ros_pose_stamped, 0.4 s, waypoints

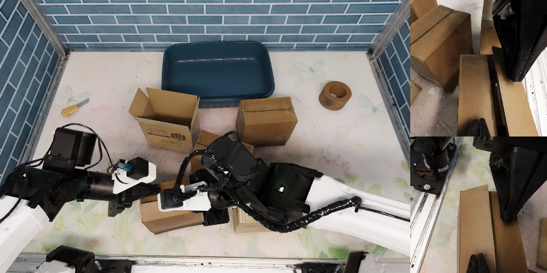R 136 70 164, -2 75 -66, 97 17 16, 0. L 166 139 153, 9 -82 -56, -99 -14 4, 0. Camera -2 10 715, 48 3 -88, 2 -100 -2
right_pose: {position: {x: 0.1358, y: 0.0703, z: 0.1642}, orientation: {x: -0.563, y: -0.718, z: -0.315, w: 0.262}}
right_gripper: {position: 0.0000}
left_pose: {position: {x: 0.1665, y: 0.1387, z: 0.1528}, orientation: {x: 0.674, y: -0.573, z: 0.341, w: 0.319}}
left_gripper: {position: 0.0000}

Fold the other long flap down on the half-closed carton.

right_pose: {position: {x: 0.1389, y: 0.0732, z: 0.1538}, orientation: {x: -0.568, y: -0.718, z: -0.307, w: 0.261}}
left_pose: {position: {x: 0.1636, y: 0.1408, z: 0.1566}, orientation: {x: 0.670, y: -0.579, z: 0.353, w: 0.304}}
